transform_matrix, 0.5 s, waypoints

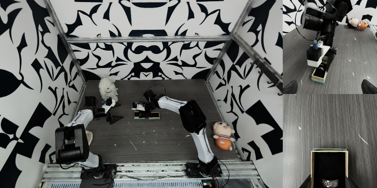R 368 63 30, 1 56 -83, 100 -2 0, 46. L 306 190 178, 23 -95 -23, -97 -25 2, 89. Camera -124 65 886, 63 -1 -78, -1 -100 0
right matrix: 0.014 1.000 0.007 0.368 0.825 -0.016 0.564 0.063 0.564 -0.002 -0.825 0.030; gripper: 0.046
left matrix: 0.076 -0.969 0.235 0.306 -0.214 -0.246 -0.945 0.190 0.974 0.021 -0.226 0.178; gripper: 0.089

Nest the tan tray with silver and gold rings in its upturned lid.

right matrix: 0.026 1.000 -0.011 0.365 0.844 -0.016 0.537 0.050 0.536 -0.023 -0.844 0.028; gripper: 0.044
left matrix: 0.076 -0.969 0.234 0.306 -0.213 -0.245 -0.946 0.190 0.974 0.022 -0.225 0.179; gripper: 0.090
